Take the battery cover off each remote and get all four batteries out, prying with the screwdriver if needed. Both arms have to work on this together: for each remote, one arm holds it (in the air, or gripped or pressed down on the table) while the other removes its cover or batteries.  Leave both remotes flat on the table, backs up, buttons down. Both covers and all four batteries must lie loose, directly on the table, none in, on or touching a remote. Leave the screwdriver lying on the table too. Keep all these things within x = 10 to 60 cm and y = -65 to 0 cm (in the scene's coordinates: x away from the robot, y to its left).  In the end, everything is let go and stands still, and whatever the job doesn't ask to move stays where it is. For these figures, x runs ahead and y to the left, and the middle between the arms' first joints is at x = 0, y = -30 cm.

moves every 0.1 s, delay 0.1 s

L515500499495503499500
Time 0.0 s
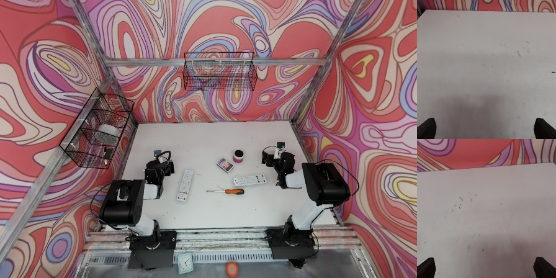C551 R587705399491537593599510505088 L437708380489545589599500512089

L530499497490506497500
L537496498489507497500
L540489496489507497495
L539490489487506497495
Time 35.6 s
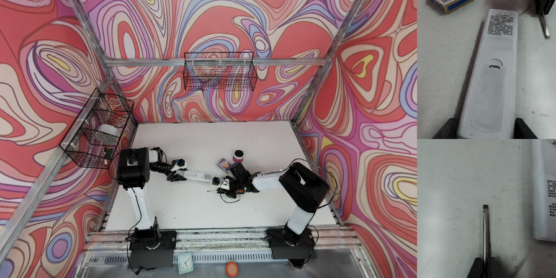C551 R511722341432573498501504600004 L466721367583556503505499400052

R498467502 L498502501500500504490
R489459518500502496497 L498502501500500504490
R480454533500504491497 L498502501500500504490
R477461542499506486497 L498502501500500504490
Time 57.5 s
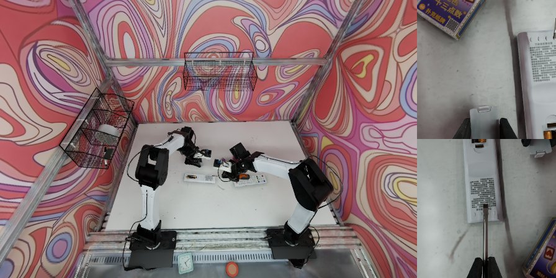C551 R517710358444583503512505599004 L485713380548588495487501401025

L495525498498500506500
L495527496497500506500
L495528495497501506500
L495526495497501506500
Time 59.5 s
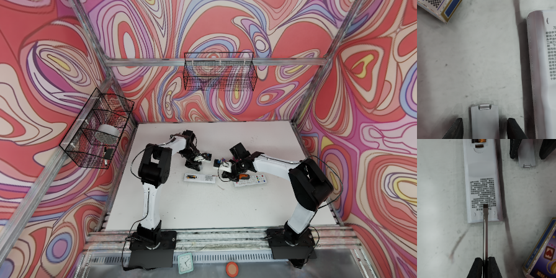C551 R517710358444583503512505599004 L484721380543590493487499401039

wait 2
R498500501 L500491499
R496501501 L500483499
R493500502 L495470496498501497500
R491500503 L491458495498501495500
R489501504499500499497 L482456488497502487509
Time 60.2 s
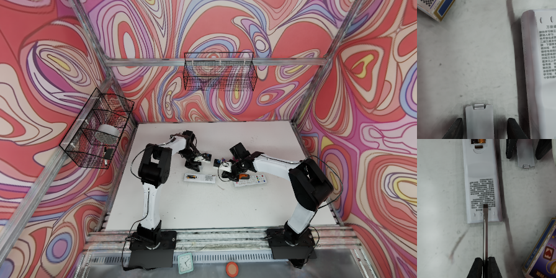C551 R517709359443582503513505599004 L483720378542590490485496401039

R487504503 L473459482495503481509
R490508501498500497497 L477469483496502482505
R488512501497501496497 L479478476495503480512
R484514501497501495497 L483481472495503476512
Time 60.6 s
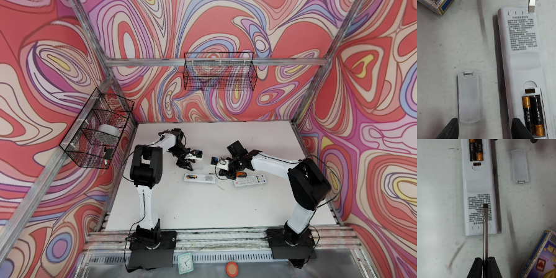C551 R513707359442582503512504599004 L473713375554583487486494401053

R475513503498501494497 L486480473497502475520
R472513503498501494497 L488478481500499477514
R474514503498502494497 L493478486503499480508
R480515503498503494497 L498478489503499483500
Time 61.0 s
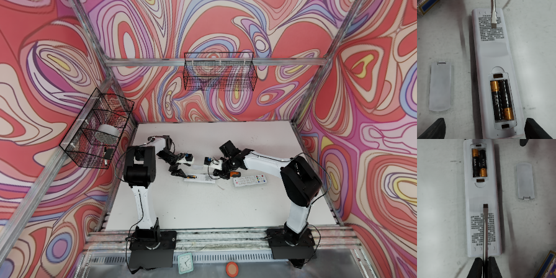C551 R503707360444583502510505599004 L467713367569571484485492401072

R487515503498503494497 L500479492503499485500
R494514502499502495497 L500485494502499488500
R499513502499502496497 L500489495502498490500
R501513501499502496497 L500492495501498491500
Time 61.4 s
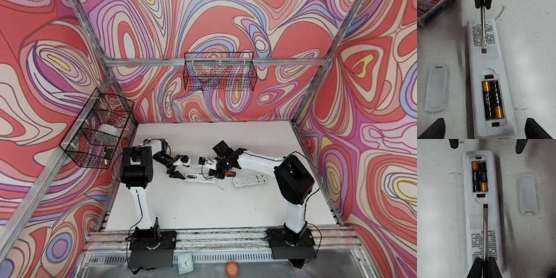C551 R500708360445584502512505599004 L467713365575565485484496401072

R501513501499502496497 L500494496501498492500
R501513501499501496497 L500495499502498492500
R501513501499501496497 L500497499502498492500
R500511500499500497497 L500496499501498493500
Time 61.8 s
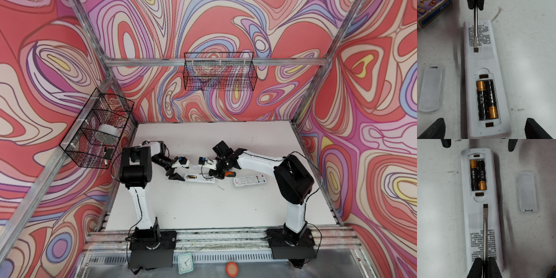C551 R500709360447585502513505599004 L466714364577562486484498401072

R500506500 L500495500500498494500
L501494500499498495500
L502494500499498495500
L502495500499498495500
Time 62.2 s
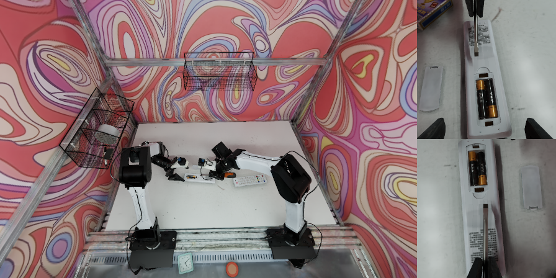C551 R500711360448586502513506599004 L466714364578561487484499401072

L501495500498498495500
L501496499498498496500
L501497498498498498500
L501499497
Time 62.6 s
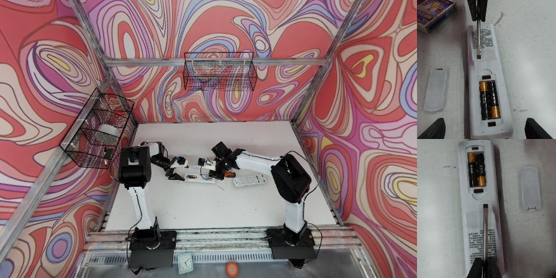C551 R500711360448586502513505599004 L466713365580558489486500401072

L501499497
hold
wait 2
R495497500500497500497 L503509498499495500500
R492494499500494500497 L505517497500490500500
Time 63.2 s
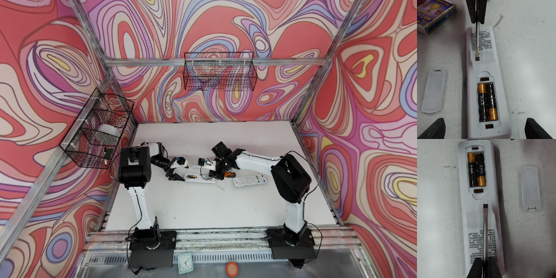C551 R500711360448586502513506599004 L467714363581557488487498401072

R491494499500494500497 L505516499501490500500
R488497497500493500497 L503510509506493501500
R487502495499493500497 L502503518509496501500
R487504494498494500497 L501502515509498501500
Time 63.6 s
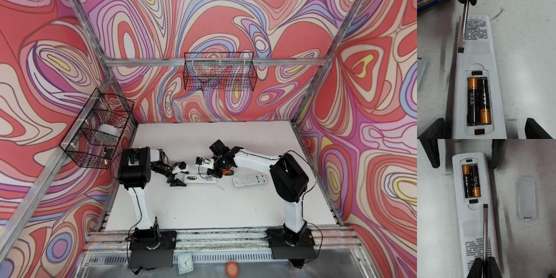C551 R496709362449586501508504600004 L467720360582557492495493400072

R493505494498495501497 L501502511507499500500
R498505494498497501497 L502503508506500500500
R500506495 L502503507505500500500
R501508494 L501505506504500500500
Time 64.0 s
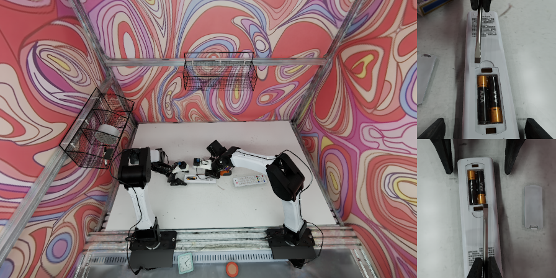C551 R495710361449586499506504600004 L467721362582558495497496400072

R501508495 L501504505503501500500
R502511494 L502503505503501500500
R501511494 L502503504503501500500
R501510495 L501503505503501500500
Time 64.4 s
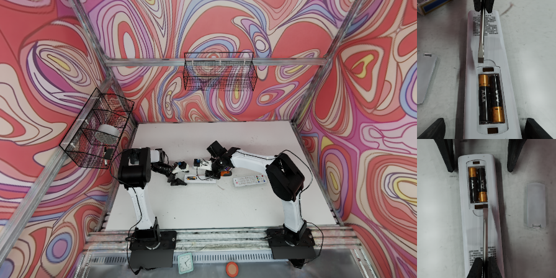C551 R495712360449586499506505600004 L467721362582558495497496400072

R500507496 L502503504503501500460
R499504497 L501503505503501500460
R499504497 L501502504503501500460
R500504496 L501502504502501500460
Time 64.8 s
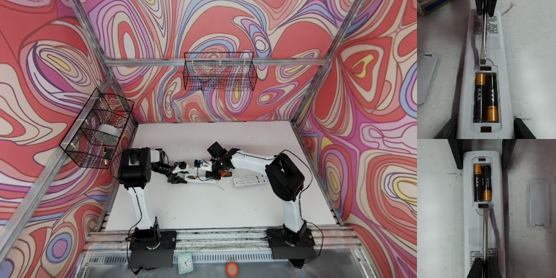C551 R495712360449586499506505600004 L468722362582557495497497400050

R500504496 L501502504502501501460
R500503498 L500502503502501501460
L500502503
L499502502
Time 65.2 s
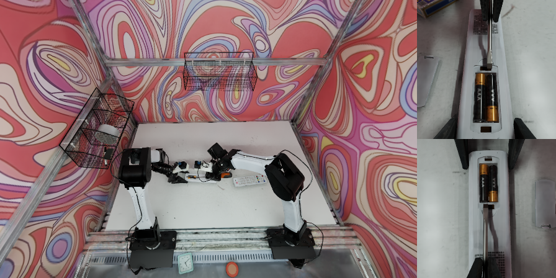C551 R495713359448585497504506600004 L468722362582556496497497400050

L498502502
L498502501
L498502501
L498502501
L498502501
L498502500
L498502500
L498502500
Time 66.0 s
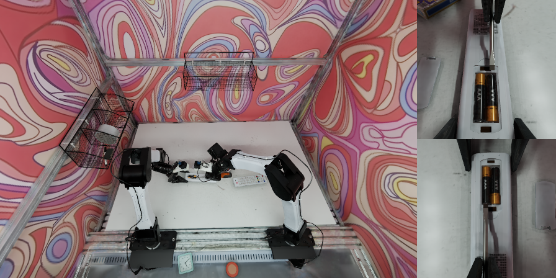C551 R495713359448585497504506600004 L468722363582557496496498400050

L498502500
L498502499
L499502499
L499502500
L499502499
L499502500
L499502499
L499502499
L499502500
L499502500
R500502500 L499502499
R500504500 L499502499
R500506501 L499502500
R500506502 L499502499
R499505502 L499502499
R499506501 L499502499
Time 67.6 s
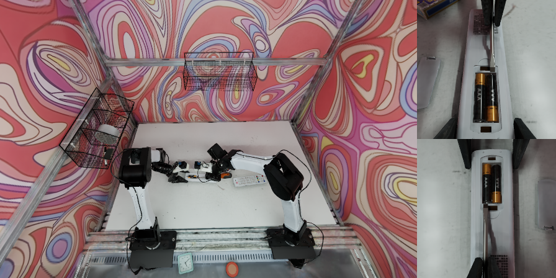C551 R495715359448585497504506600004 L468722363582557496496498400050

R499507500500500499497 L499502499
R500507500 L499502499
R502510498499500497497 L499502499
R503512497498500496497 L499502499
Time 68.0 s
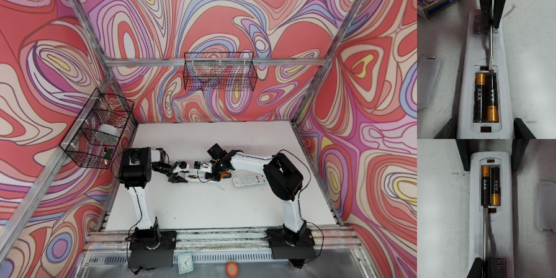C551 R495715359447585497504506600004 L468722363582557496496498400050

R503514496498500495497 L499502499
R504516495498500495497 L499502499
R504518494497500494497 L499502499
R505520493497500493497 L499502499
R505520493497500493497 L499502499
R505519493497500493497 L499502499
R505520493497500493497 L499502499
R505519493497500493497 L499502499
R505519493497500493497 L499501499
R505519493497500493497
R505519493497500493497
R505519493497500494497
R497514494499499497497
R488508494500497501497
R480503495502496505497
R472497496503495508497
R473497496504494514497
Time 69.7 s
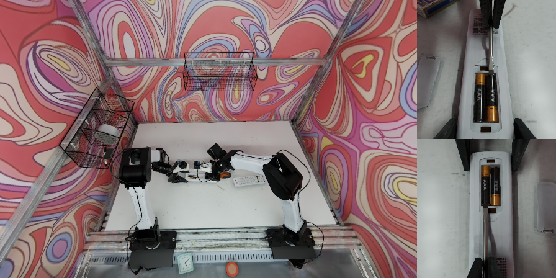C551 R494715359447585497504506600004 L468722363582557496496498400050

R473496495504494519497 L500502499
R474495495504494520497 L501502498
R474492494504494518497 L503501497
R474489494504494516497 L503501497
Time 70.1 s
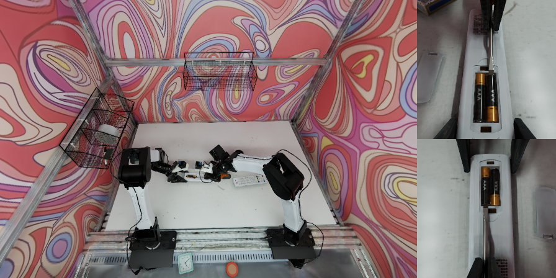C551 R494716360439580498502505600004 L467722363582558496497497400050

R474487494504494515497 L504501497
R474485494504494516497 L504501497
R475484493504494517497 L505501497
R476484493504495516497 L505501497
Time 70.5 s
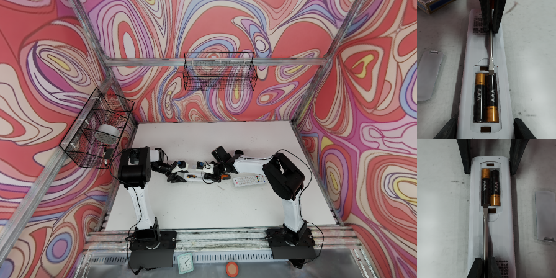C551 R493717360435576498502504600004 L467722363582558496498497400050

R477483493504495515497 L505501497
R478483492503495514497 L505501497
R478483492503495514497 L505501497
R479483492502495514497 L505501497
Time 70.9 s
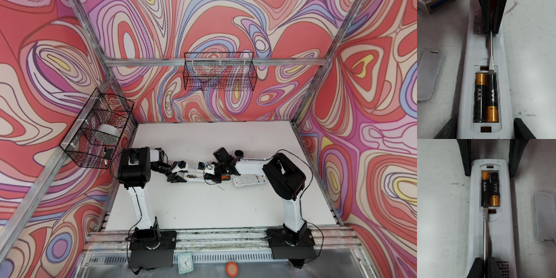C551 R493717360431573499502503600004 L467722363582558496498497400050

R480483492502495514497 L505501497
R480483492501495513497 L505501497
R480484492501494512497 L505501497
R480485492501494511497 L505501497
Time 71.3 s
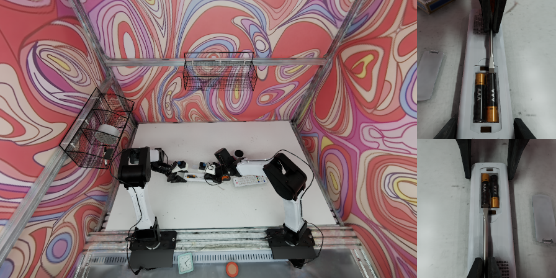C551 R493717360429570500502502600004 L467722363582558496498497400050

R480485491501494510497 L505501497
R480485492501495510497 L505501497
R480485492501495510497 L505501497
R480485492501495510497 L505501497
R480485492501495510497 L505501497
R481485492501495511497 L505501497
R481485491501495512497 L505501497
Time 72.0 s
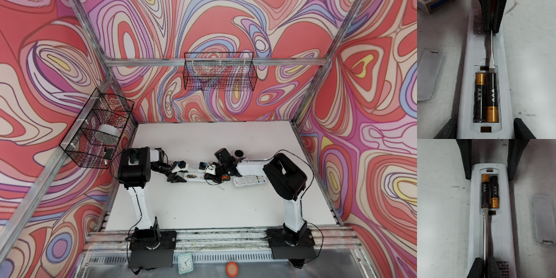C551 R493717360428570500502503600004 L467722363582558496498497400050

R482486491501495512497 L505501497
R483486491501495512497 L505501497
R483487491501495511497 L505501497
R483488491501495509497 L505501497
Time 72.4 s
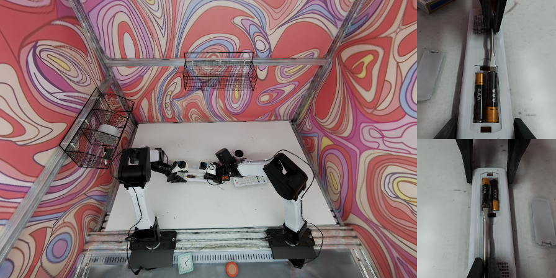C551 R493716360425566499501502600004 L467722363582558496498497400050

R484489491501495508497 L505501497
R484489492501496507497 L505501497
R484489492501496507497 L505501497
R484490492501496507497 L505501497
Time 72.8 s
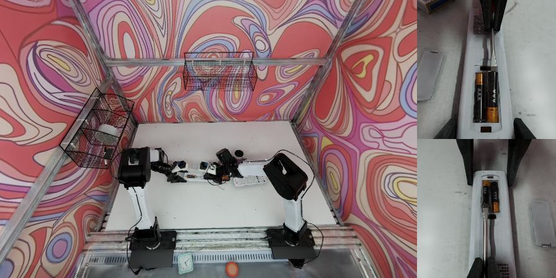C551 R492716360424566499501502600004 L467722363582558496498497400050

R484489492501496507497 L505501497
R484490492501496507497 L505501497
R490492494500497505497 L505501497
R496494496499499503497 L505501497
R502497498498500502497 L505501497
R507499499497502500497 L505501497
R512495499497502495497 L505501497
R516491496497501490497 L505501497
R515486501496501485497 L505501497
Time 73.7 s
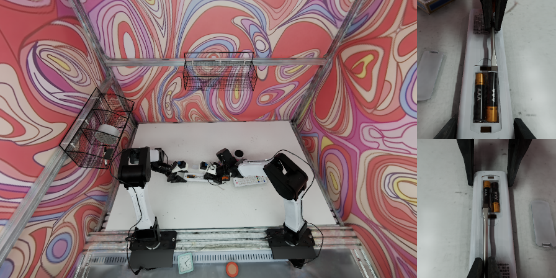C551 R494716358426567497501505600004 L467722363582558496498497400050

R510478509498502483497 L505501497
R501474516501501481497 L505501497
R498480514501501480497 L505501497
R501494508500501480497 L505501497
